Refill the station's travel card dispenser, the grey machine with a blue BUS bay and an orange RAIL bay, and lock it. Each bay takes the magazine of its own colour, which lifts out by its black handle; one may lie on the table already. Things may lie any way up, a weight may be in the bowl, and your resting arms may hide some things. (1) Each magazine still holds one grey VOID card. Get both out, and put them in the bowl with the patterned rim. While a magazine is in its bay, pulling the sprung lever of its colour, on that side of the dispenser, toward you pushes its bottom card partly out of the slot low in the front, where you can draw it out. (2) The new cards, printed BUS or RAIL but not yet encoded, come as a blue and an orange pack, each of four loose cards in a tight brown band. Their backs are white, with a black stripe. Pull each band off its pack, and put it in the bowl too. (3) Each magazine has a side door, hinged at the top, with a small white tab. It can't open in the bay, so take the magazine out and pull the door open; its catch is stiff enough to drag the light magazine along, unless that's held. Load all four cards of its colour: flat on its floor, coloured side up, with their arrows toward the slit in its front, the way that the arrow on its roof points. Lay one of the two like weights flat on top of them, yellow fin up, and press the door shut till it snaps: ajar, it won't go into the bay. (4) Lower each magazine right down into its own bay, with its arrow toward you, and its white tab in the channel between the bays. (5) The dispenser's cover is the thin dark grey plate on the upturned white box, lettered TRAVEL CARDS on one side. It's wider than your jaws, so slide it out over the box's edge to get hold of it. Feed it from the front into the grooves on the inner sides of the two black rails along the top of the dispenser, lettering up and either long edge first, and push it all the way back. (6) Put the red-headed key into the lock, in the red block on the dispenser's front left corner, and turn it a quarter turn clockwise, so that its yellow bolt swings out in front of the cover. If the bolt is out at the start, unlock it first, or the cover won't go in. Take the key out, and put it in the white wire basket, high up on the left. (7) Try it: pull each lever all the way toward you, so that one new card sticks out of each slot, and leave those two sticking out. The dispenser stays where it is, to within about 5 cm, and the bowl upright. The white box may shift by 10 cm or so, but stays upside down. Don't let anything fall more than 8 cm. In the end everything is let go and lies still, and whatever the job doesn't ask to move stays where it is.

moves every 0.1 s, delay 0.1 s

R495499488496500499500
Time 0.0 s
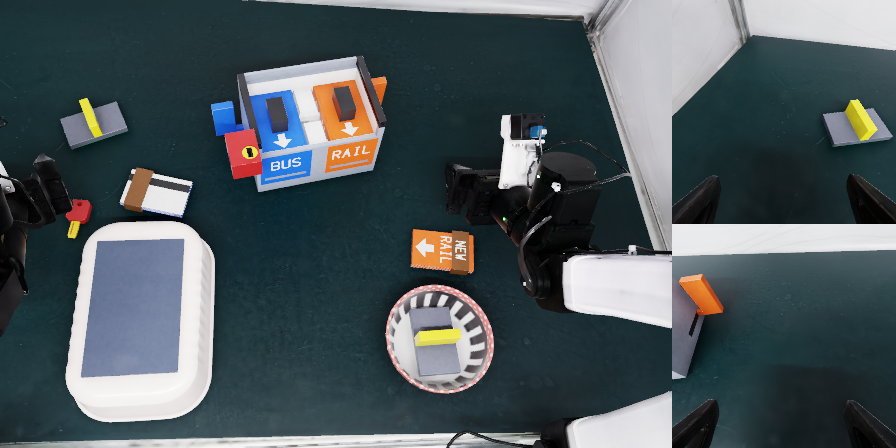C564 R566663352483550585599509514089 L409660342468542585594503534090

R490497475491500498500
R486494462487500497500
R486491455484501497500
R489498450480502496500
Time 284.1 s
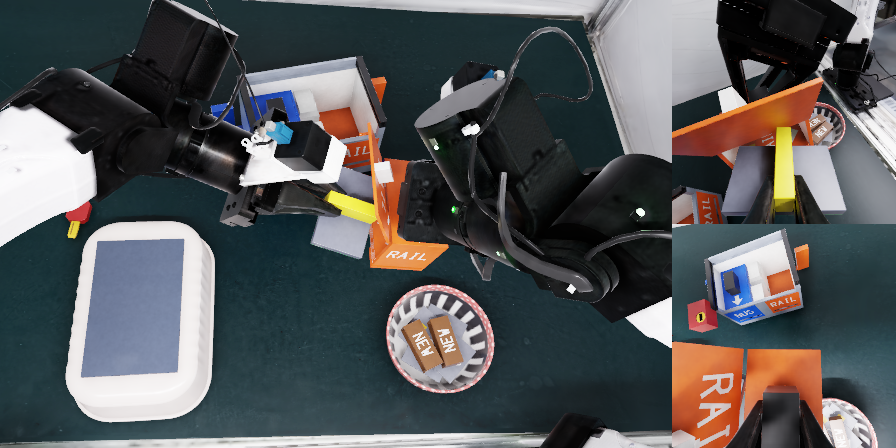C564 R532619316483579558598519503022 L512619312589543485475517405012

R498501498 L504515513487494505490
R496501497 L503515512484493505490
R496501497 L503514512486493505490
R497501498 L504515513484491505490
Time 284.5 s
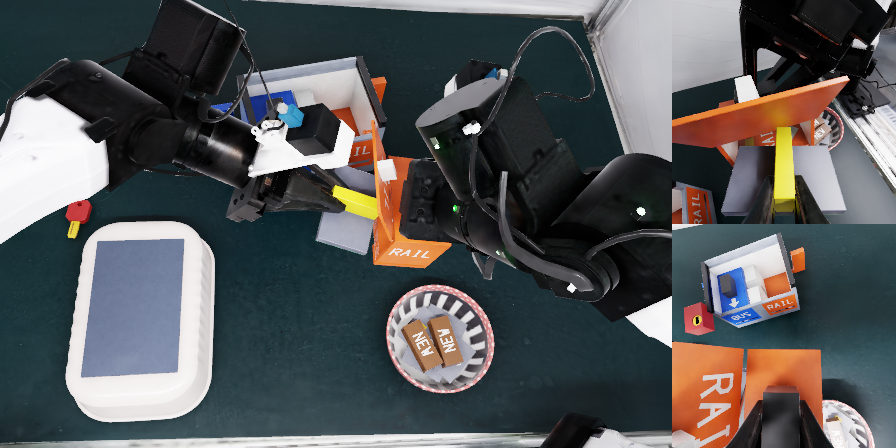C564 R533619316484579559598518503022 L512620314588544484479507402012

R497501498 L504515513483489505490
R497501498 L504514513486491504490
R497501498 L504513512491493503490
R498501498 L504513512495495502490
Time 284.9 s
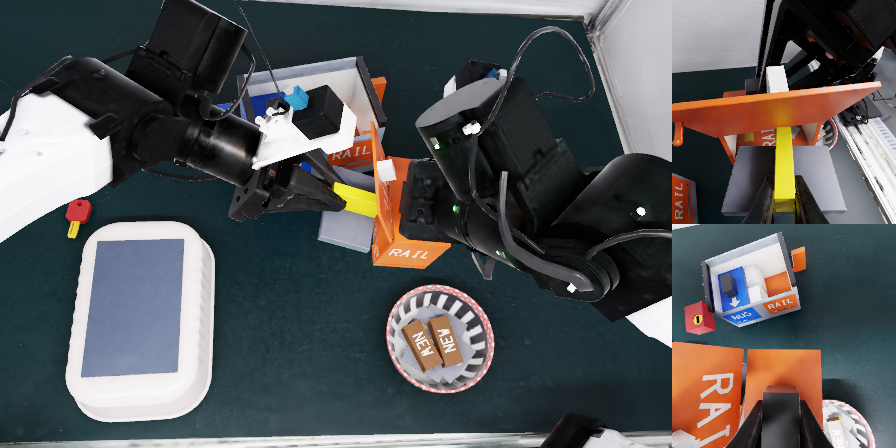C564 R533619316483579559598518503022 L512621314588544484485493401012

R498500499 L504512511497497502490
R498500499 L504512511499497502490
R498500499 L504512511499497501490
L504510510
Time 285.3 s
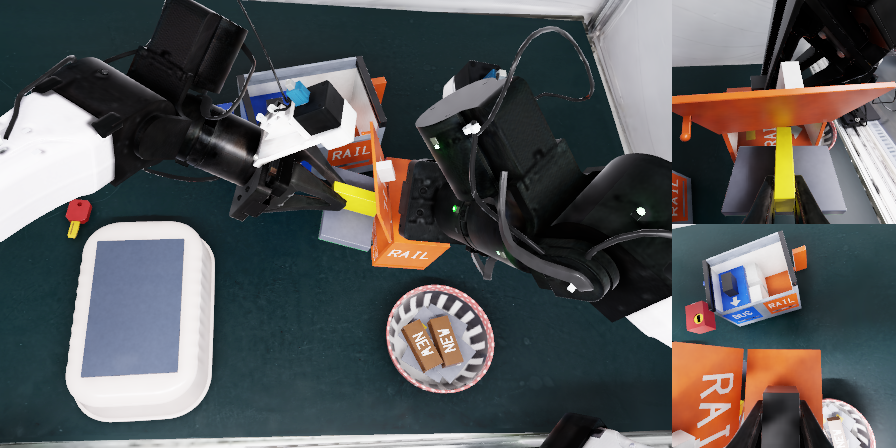C564 R532619316482580557598520504022 L513622316588544484487491401012

L502506506
R502501500 L501505505
R502501499 L500505504
R502501499 L500505504
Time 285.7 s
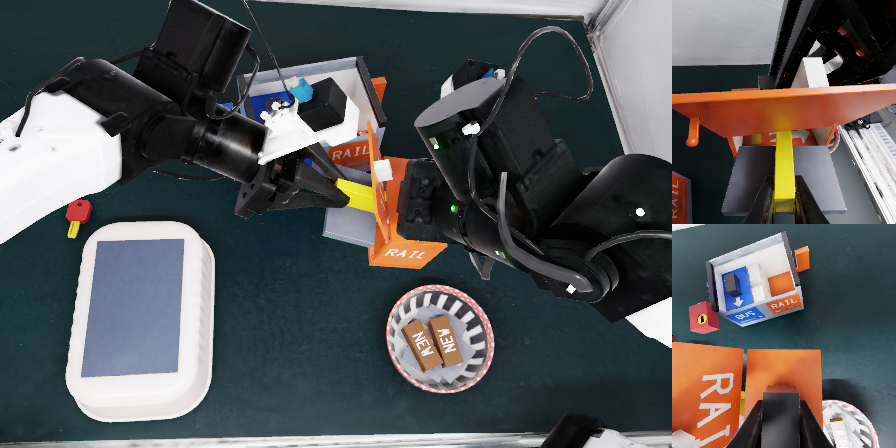C564 R532619316482579559598519503022 L514623316589543484487491401012

R501501499 L499505503
R501501498 L499505503
R501502498 L498505503
R501502498 L499505502
R501502498 L499505502
R501502498 L499504502
R500501498 L499504502
R500501498 L499504502
R500501498 L499504502
R500501498 L498504502
R501501498 L499503501
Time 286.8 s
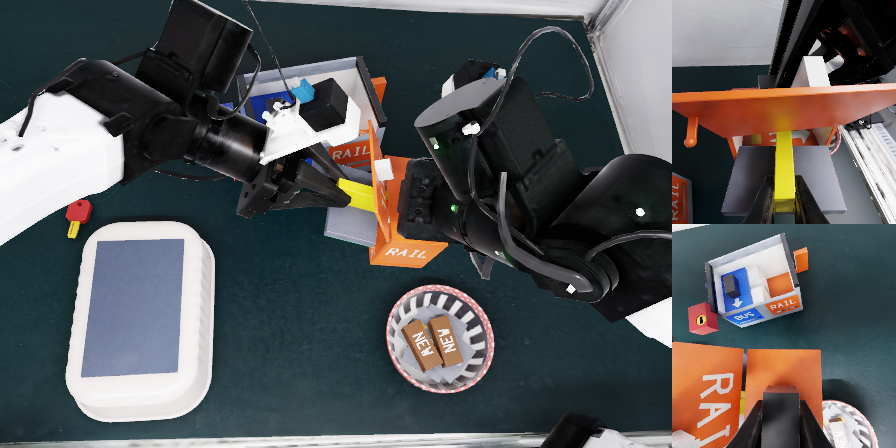C564 R532619316483579559598519503022 L514623317589543484487491401012

R501501499 L498503502
R501501499 L498502502
R501501498 L499501502
R501501499 L499501502
L501501500501494501490
L504502499502489501490
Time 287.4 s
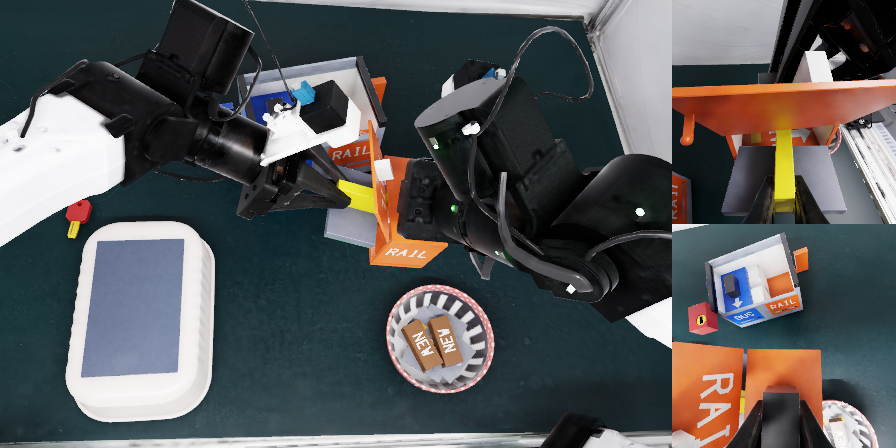C564 R532619316483579559598519503022 L514624316589544485487491401012

L506500499503487501490
R499497501 L505493502504486500490
R497495503 L507491503504488500490
R497495503 L510491502504489499490
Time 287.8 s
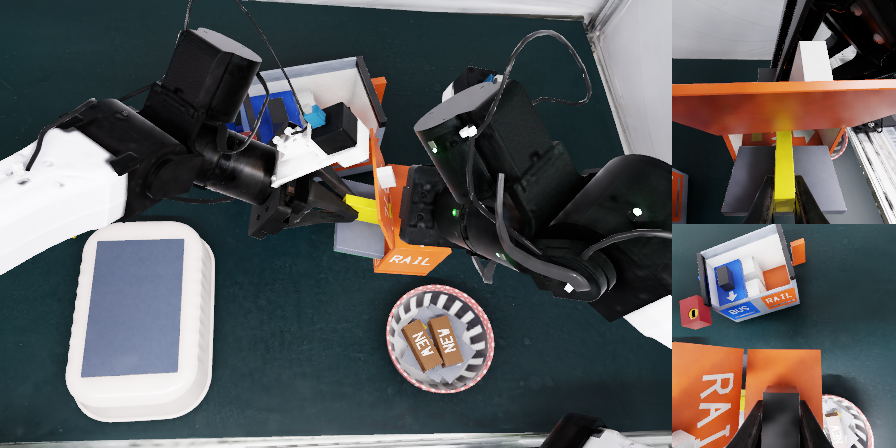C564 R533621315485581557598517502022 L517627314589545494497493400012

R496495502 L513493500505492499490
R495495502502499502490 L515495498505494499490
R495495502502499503490 L510494499504496499490
R494494502502499503490 L509494498503497499490
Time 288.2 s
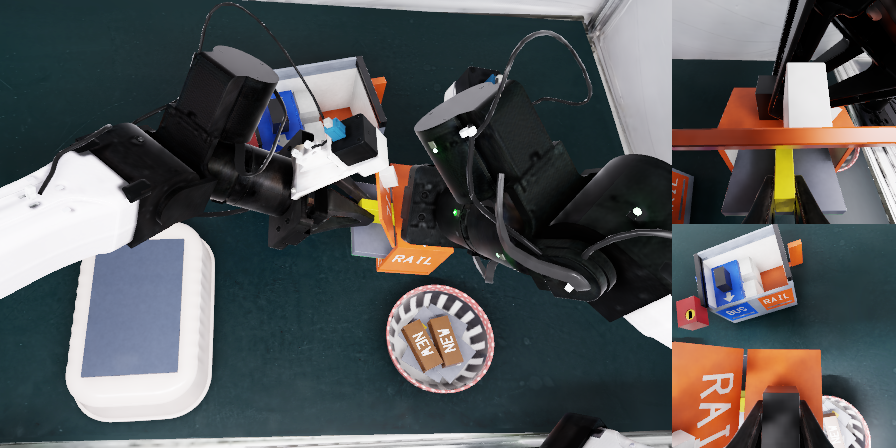C564 R533621315485581557599517502022 L521628314589546500502497400012

R495495502502500503490 L509494498502499498490
R495495502502500503490 L510495497
R496495502 L510496497
R498496501 L510497496
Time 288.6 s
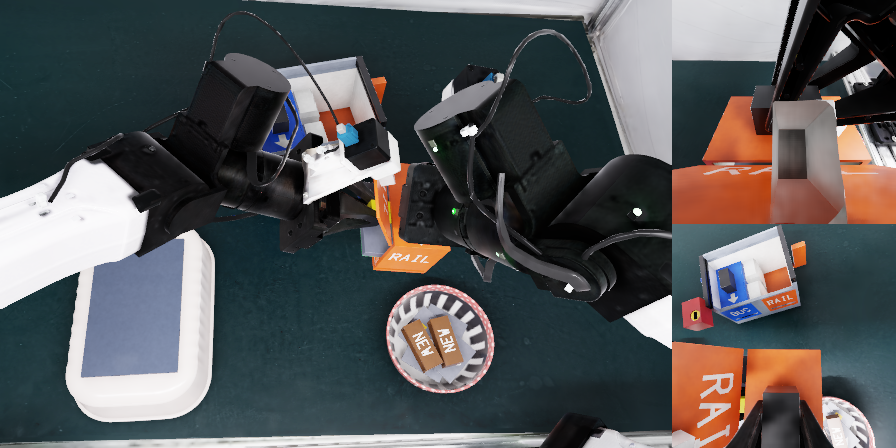C564 R532620316483580557598519503022 L523628314589546503504498400012

R500497501 L510498496
R501497501 L511499496
R501497502 L509499496
R500497501 L507499496
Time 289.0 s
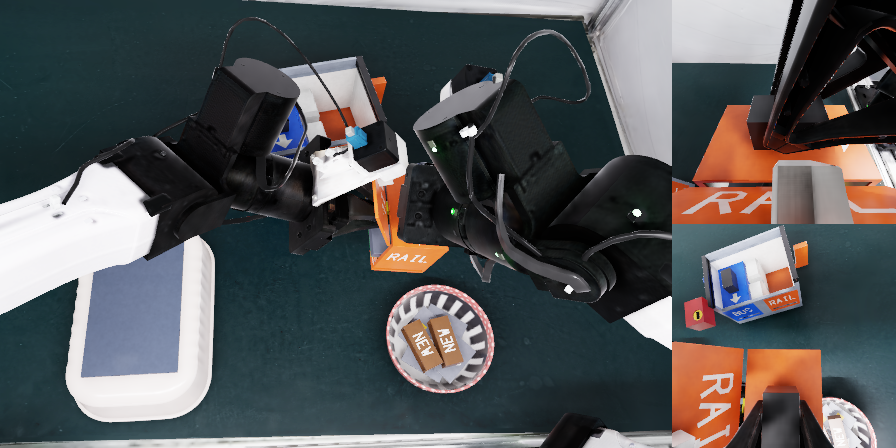C564 R532620316483580558598518503022 L525628314589545503504499400012

R499497501 L505499496
R498497501 L504498496
R498497501 L504499496
R498497501 L504499496
R498497501 L503499498
R498497501 L502499498
R498497501 L502498498
R498497501 L503499497501501500514
R498497501 L503499497501501500512
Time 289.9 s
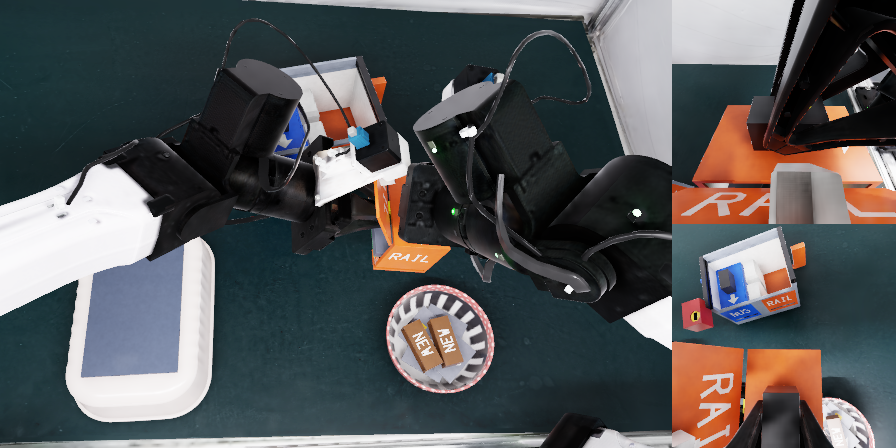C564 R533620316484580558598518503022 L525628315589545504505499400013

R498497501 L502499498500501500511
R501497503 L501500494
R501497503 L501500494
R501498503 L501501494
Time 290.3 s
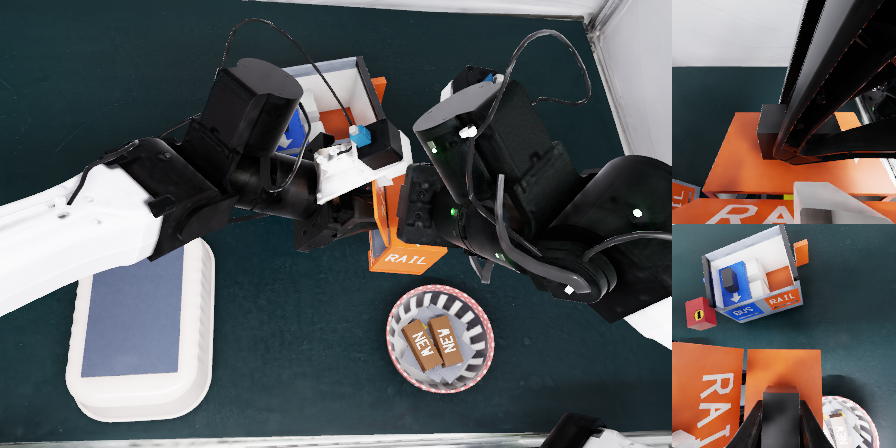C564 R532620315482580557598520503022 L526628316590544506506501400024

R501498502 L491500495
R501499502 L482499496498501501500
R501499502 L473497496
R502499503 L466495494
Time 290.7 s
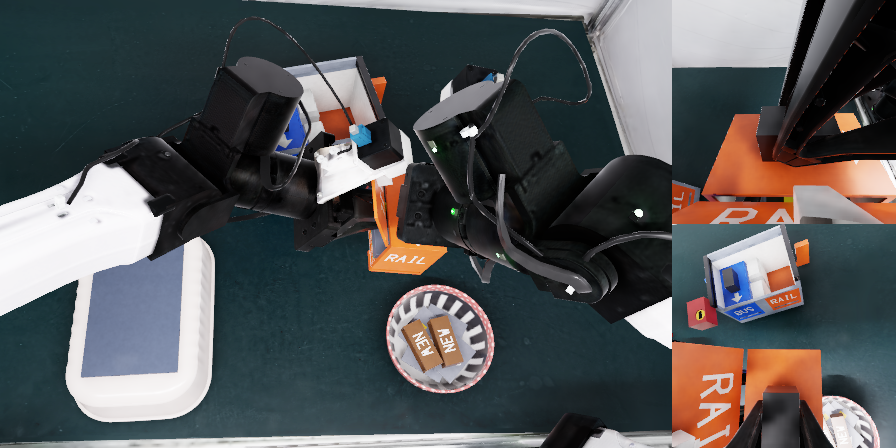C564 R531620315481580556598521504022 L525627315590544505505501400024

R503499502 L469495495
R507501502500501496490 L472493494498501498500
R509504500499502495490 L476491492498502495500
R510506499499502495490 L475491491498502494500
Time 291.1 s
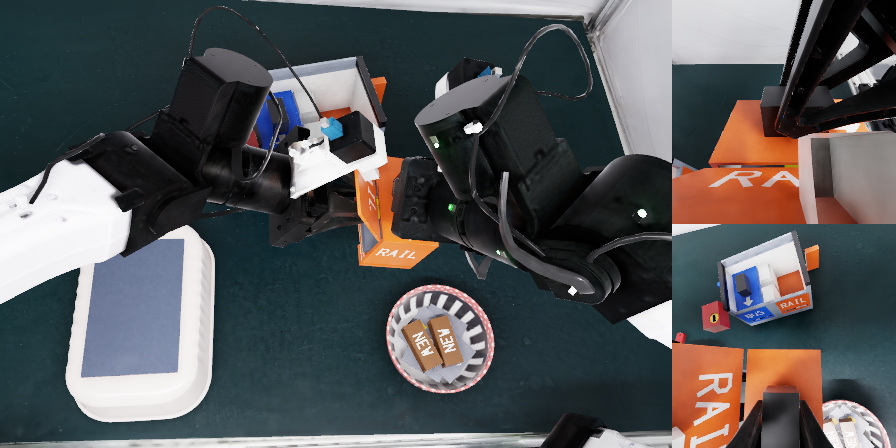C564 R529618316478578558597524505022 L518627316589544506506500400024

R509506499499502495490 L478487492499503493500
R508507499499502496490 L485479489501504492500
R506507500499501497490 L489474488502505490500
R504506500 L489475488502505490500
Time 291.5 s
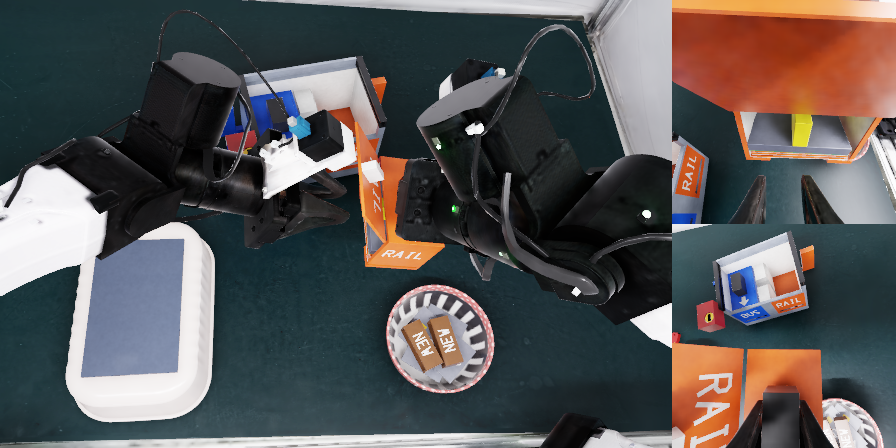C564 R531618316480579558598521504022 L513628316590544507508498400024

R502505500 L488477489502505490500
R502505500 L488478489501505491500
R501505499 L490479488501505492500
R501505500 L493480488501505493500
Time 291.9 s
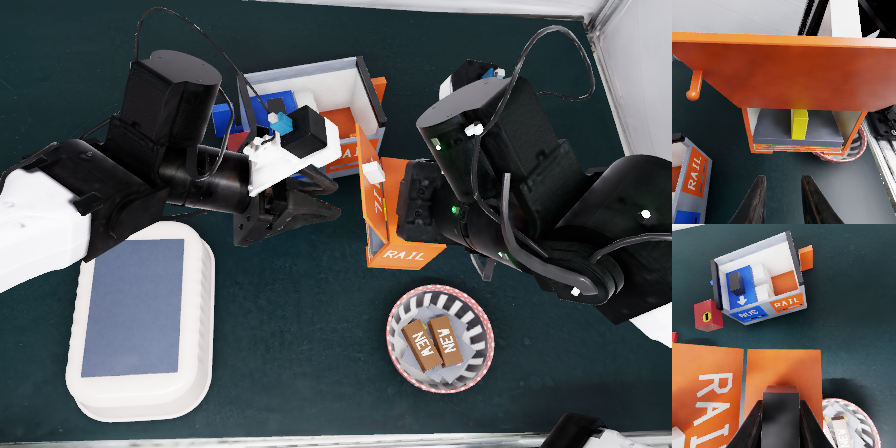C564 R531619316481579558598520505022 L511626317591540507508498400024

R500503500 L495481488501504493500
L495483488501504494500
L495484488501504494500
L495483488501504495500
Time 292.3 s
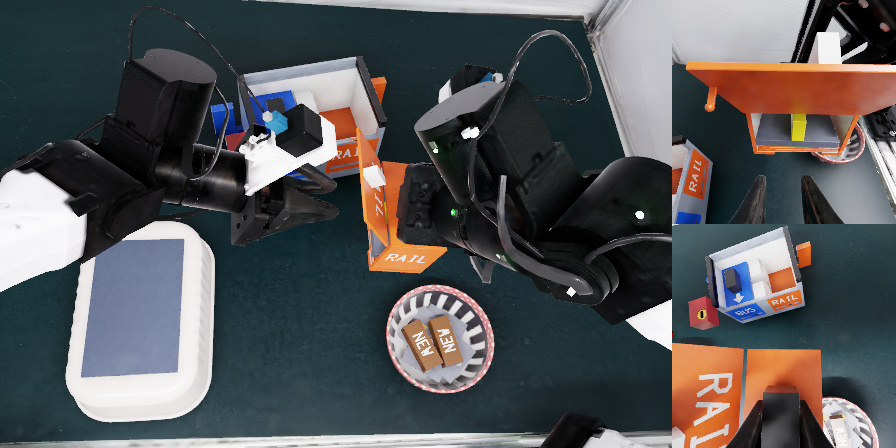C564 R532620315481580557598520504022 L510626316592539506507499400024

L496485490501503495500
L498490494500502497500
L499498497
L500503500
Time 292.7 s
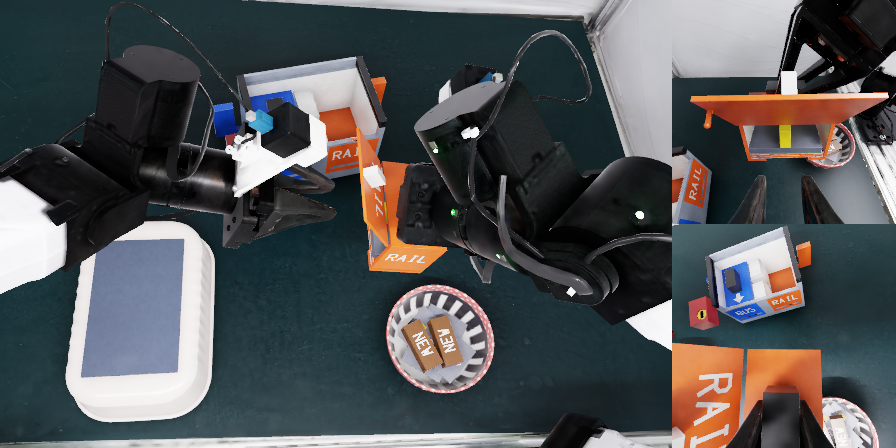C564 R532620315481580557598520504022 L510621313594534504504500400024

L500504501
L500504501
L500504501
L500504501
L500503501
L500503501
L500503501
L500503501
L500503501
L500503501
L500503501
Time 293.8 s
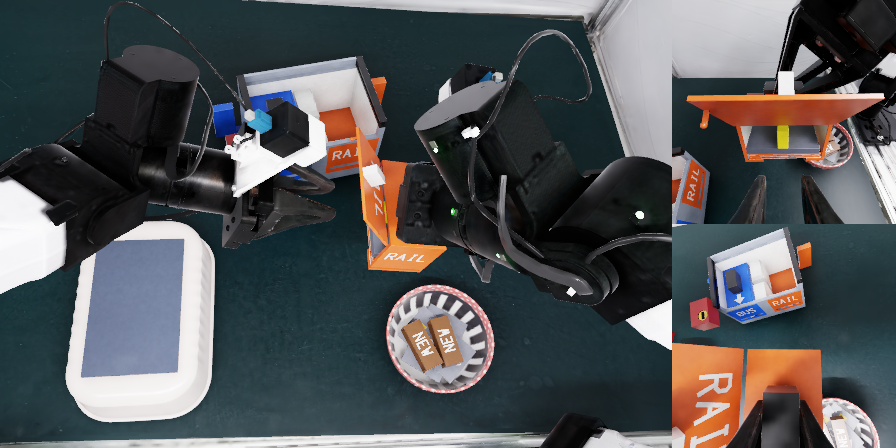C564 R531619316481580558598520504022 L510621313594534504504500400024

L500503501
L500502501
hold
hold
hold
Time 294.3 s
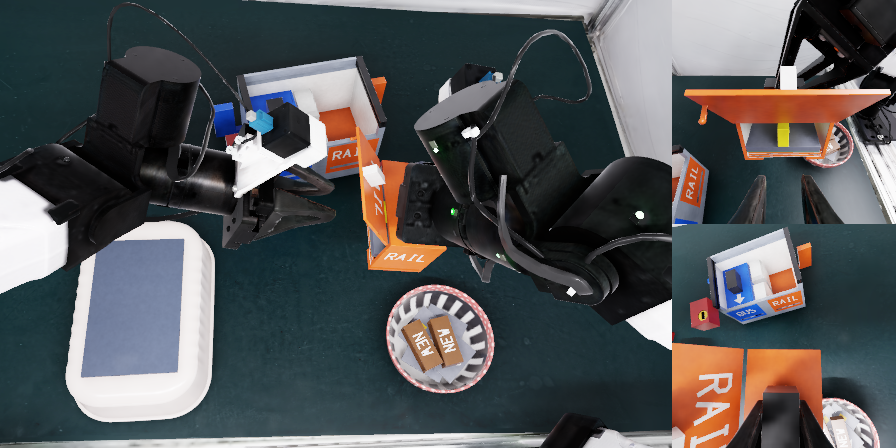C564 R531619316481580558598520504022 L509622314594535504504499400024

hold
L493490503500500504500
L485481506500501508500
L491463509501501513500
L499452507502502516500
L511455502500502520500
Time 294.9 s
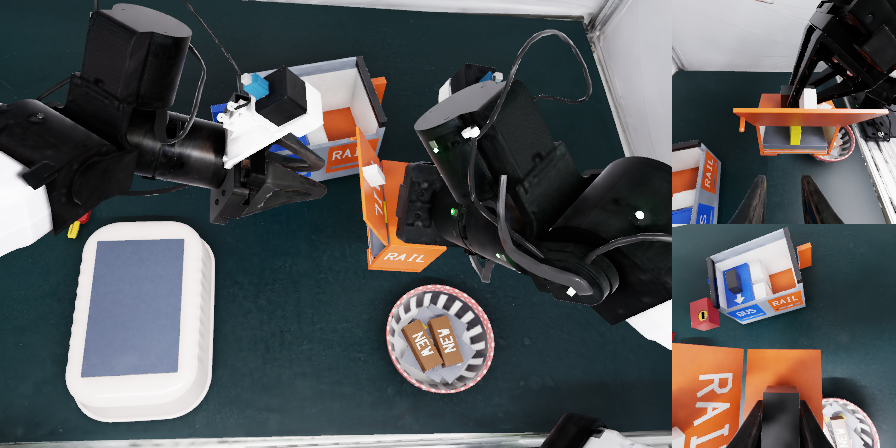C564 R531619316481580558598520504022 L507610319591542507506502400024

L517465496497502522500
L522483492495501522476
L523495492494500521476
L521515492494499516491
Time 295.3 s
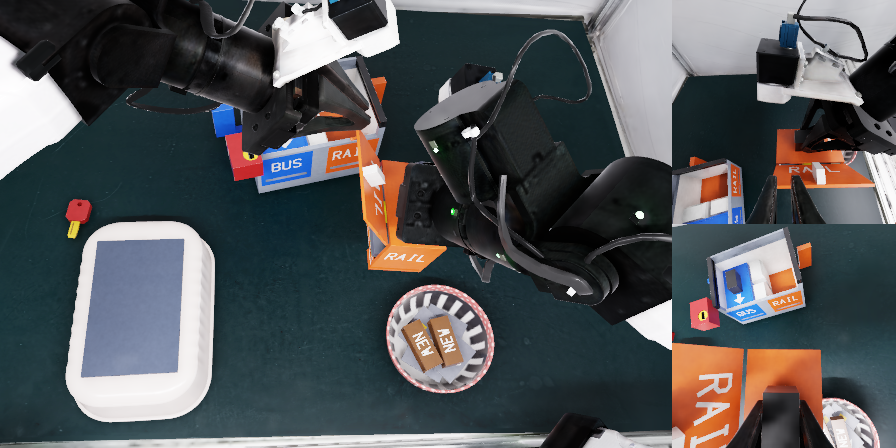C564 R531619316481580558598520504022 L517596321583556505504503400000

L520525493495499511500
L503533495496499507500
L491532499498499503500
L482528501
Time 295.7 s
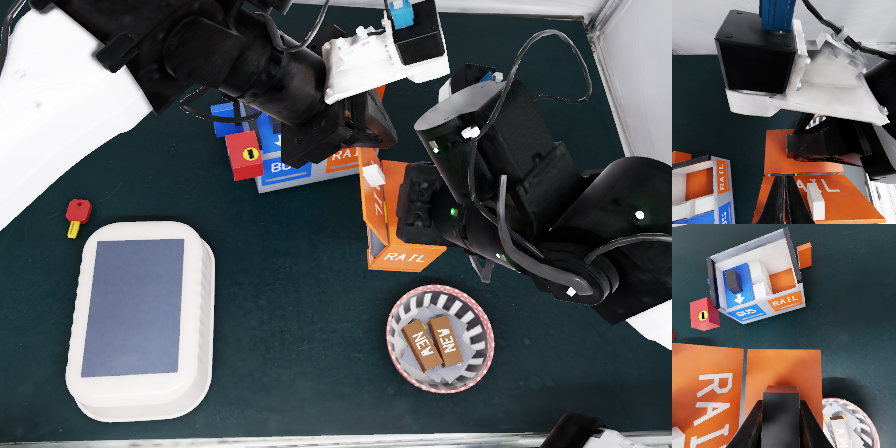C564 R531620315481580558598520504022 L521608319576566500504496400000

L477513501504499497500
L481501501508501492500
L487500500509502490500
L495508499509503489500
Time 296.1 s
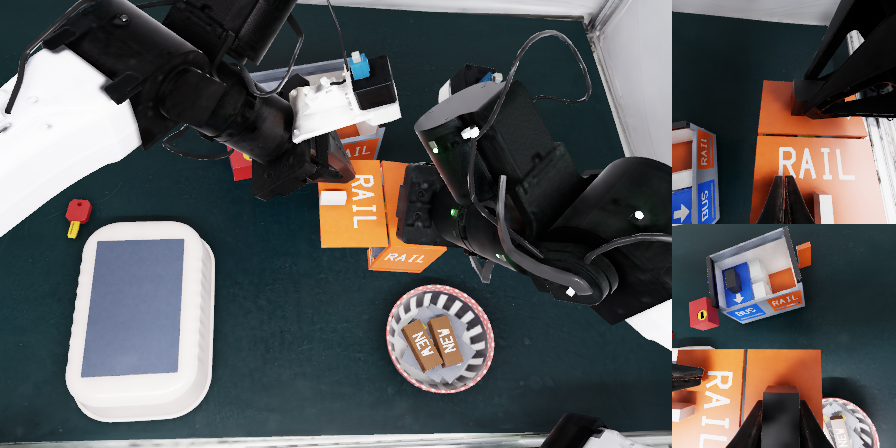C564 R531620315481580557598520504022 L512620319573568501508493401000

L502513500508504489500
L505505500507504489500
L512496501508504489500
L515490501508504488500
